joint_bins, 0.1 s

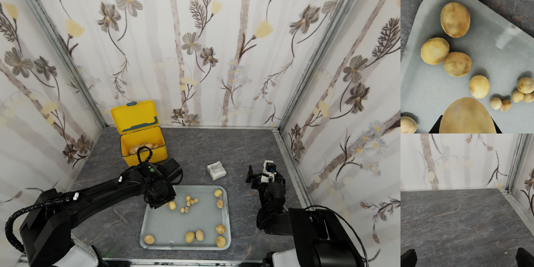R joints -2 87 12 67 4 0, 366 -327 131, 98 -10 -15, -10 -100 1, 95. L joints -43 96 70 -59 0 -73, 231 95 90, 7 -3 -100, 48 -87 6, 37. Camera -44 -50 803, 68 0 -73, 1 -100 1

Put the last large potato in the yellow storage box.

128 128 128 128 128 128 255 135 131 135 126 127 135 87
